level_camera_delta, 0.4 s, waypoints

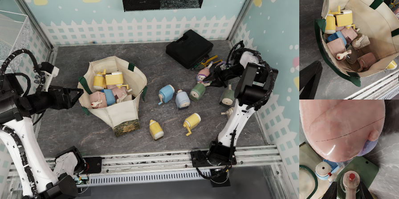R 301 794 546, -70 71 6, 61 64 -47, 29. L -279 561 347, 51 53 68, 86 -39 -33, 94. Camera 873, 0 87 49, 100 0 0

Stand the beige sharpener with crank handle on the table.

R551438497500500499501 L500500500500500500501
